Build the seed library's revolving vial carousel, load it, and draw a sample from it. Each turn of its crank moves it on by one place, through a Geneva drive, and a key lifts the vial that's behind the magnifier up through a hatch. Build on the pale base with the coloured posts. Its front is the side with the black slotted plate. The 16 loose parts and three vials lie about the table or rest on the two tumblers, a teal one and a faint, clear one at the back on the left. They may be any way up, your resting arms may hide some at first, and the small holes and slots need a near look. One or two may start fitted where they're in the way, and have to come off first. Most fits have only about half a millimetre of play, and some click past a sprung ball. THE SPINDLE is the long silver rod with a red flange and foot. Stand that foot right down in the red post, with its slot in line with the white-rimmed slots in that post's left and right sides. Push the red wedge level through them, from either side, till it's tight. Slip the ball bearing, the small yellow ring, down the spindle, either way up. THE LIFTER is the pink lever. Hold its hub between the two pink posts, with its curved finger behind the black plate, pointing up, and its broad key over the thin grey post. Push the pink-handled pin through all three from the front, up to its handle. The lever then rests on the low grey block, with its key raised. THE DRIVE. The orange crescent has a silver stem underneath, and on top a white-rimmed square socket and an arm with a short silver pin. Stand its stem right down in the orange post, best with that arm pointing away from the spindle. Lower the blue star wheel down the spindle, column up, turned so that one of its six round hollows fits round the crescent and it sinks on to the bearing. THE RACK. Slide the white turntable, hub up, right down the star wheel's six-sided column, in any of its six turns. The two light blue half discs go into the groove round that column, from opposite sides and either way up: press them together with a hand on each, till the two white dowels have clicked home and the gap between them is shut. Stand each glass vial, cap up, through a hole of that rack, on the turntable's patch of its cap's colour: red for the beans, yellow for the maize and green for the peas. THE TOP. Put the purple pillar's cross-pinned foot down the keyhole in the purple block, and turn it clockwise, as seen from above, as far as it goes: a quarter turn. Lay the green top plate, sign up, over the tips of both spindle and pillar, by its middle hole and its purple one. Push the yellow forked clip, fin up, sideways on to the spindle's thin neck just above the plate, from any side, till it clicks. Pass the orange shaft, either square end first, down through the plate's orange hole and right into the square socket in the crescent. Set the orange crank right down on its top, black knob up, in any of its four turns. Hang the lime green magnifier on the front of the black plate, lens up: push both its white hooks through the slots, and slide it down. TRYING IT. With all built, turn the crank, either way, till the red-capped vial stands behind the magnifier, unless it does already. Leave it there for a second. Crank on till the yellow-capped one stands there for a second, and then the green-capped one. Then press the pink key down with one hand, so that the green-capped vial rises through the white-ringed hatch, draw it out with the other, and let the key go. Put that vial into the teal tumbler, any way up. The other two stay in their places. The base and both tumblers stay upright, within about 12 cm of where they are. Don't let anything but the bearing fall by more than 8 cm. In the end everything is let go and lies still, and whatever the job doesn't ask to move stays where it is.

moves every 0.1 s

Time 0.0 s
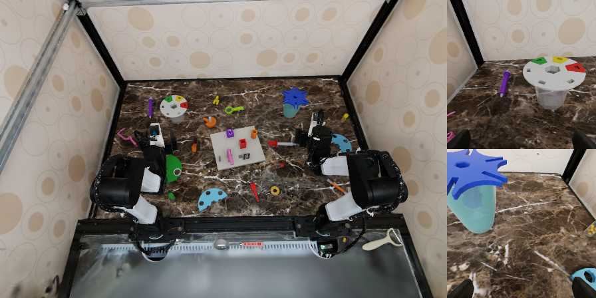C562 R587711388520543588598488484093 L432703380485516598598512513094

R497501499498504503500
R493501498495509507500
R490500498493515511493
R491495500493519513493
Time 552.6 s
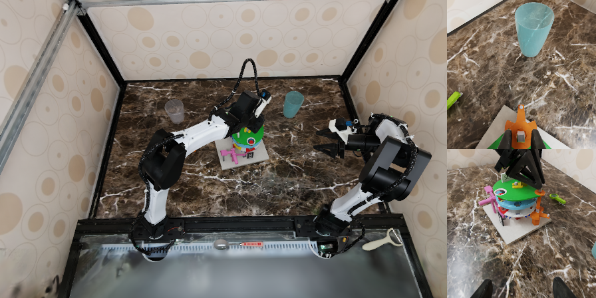C562 R579687358413538531534501594058 L533694388554565553570500429018

L499502499
L499502499
L499502499
L499502499
L499502499
L499501499
L499501499
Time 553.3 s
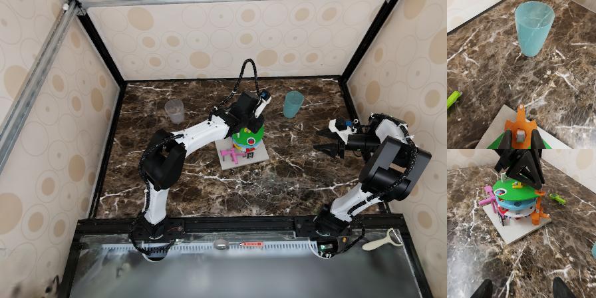C562 R579687358413538531534501594058 L533694387554566553570500429018

hold
hold
hold
L501498501
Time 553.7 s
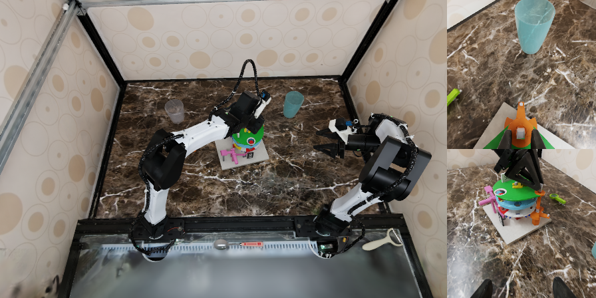C562 R579687358413538531534501594058 L532694387553567552570500429018

L501498501
L501498501
L501498501
L501498501
L501498501
L501498501
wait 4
L497492497
L494485494502500498500
L485475486501500499500
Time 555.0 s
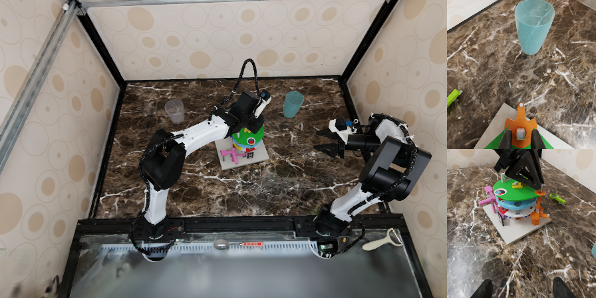C562 R579687358413538531534501594058 L532694387553566552570500429018

L477466478500500500500
L466472477494495503500
L458486480488491506500
L450503484483487509509
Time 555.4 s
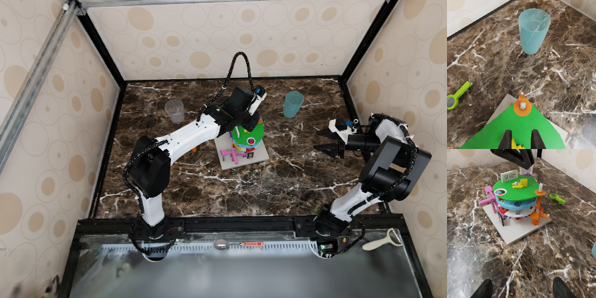C562 R579687358413538531534501594058 L525684382551569551572497431020

L445510486481486510509
L449504487484487509505
L449495486486487508505
L449491486486487507505
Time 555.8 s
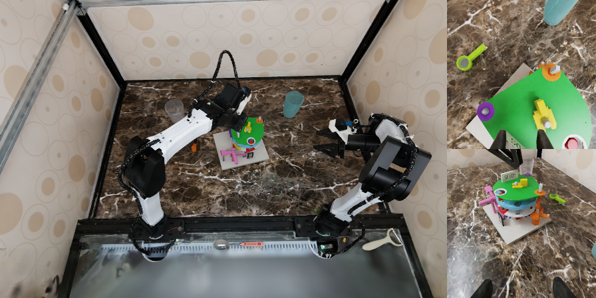C562 R579687358413538531534501594058 L513687380540580545580493440028

L452492486487487507500
L449495485486487508505
L448497483485487508505
L451498483486488508500
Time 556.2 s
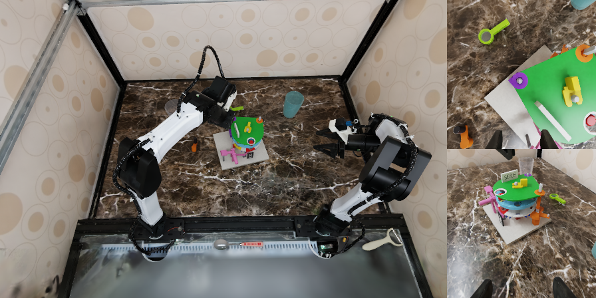C562 R579687358413538531534501594058 L498685379529588538588492453035

L449497482486488508505
L449496480485488508505
L452496480485489508500
L451499479484488508505
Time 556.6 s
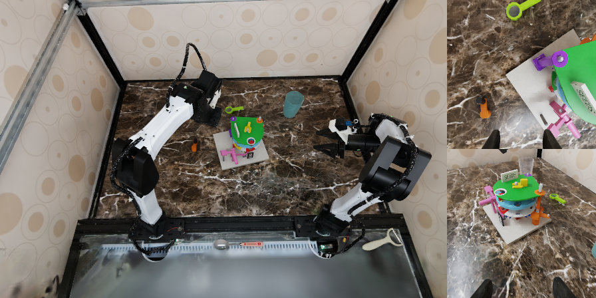C562 R579687358413538531534501594058 L487684378520593532593492464040

L450503477482487509505
L459506478483489508500
L461516479484490508500
L463528479483490508500
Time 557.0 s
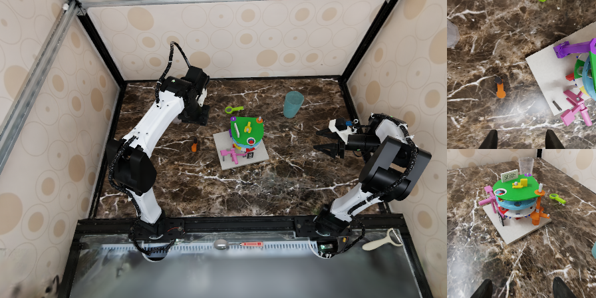C562 R579687358413538531534501594058 L474683376513596523597493477044

L468531481484492508500
L474543481485494507505
L481550482488496506505
L483554484489496506500
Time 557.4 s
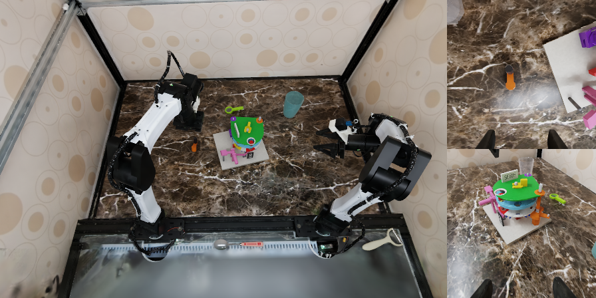C562 R579687358413538531534501594058 L468693373508599514598495483048

L487540490493497504500
L490533495496497504500
L491532494496497504500
L490533491494497504500
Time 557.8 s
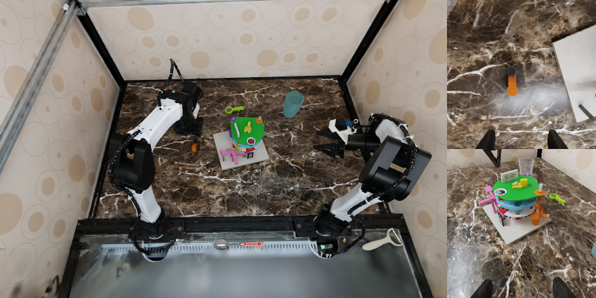C562 R579687358413538531534501594058 L467700373507599513599495484048

L490532491494497504500
L490528491494498504500
L490522490494498504500
L490520489494498504500
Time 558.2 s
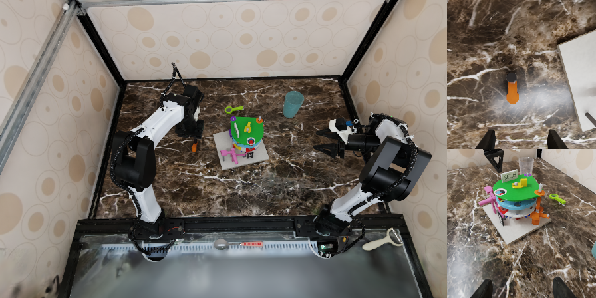C562 R579687358413538531534501594058 L467706374507599513599495485048

L490521487493498504500
L489523486493498505500
L489524486493498505500
L489523486493498505500
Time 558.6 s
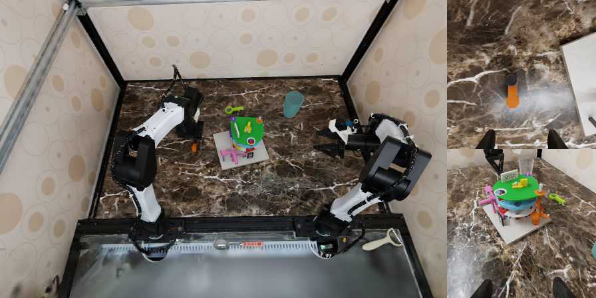C562 R579687358413538531534501594058 L467708374507599513599495485048

L489520486493498505500
L490517486493498504500
L489515485493498504500
L489514485493498505500
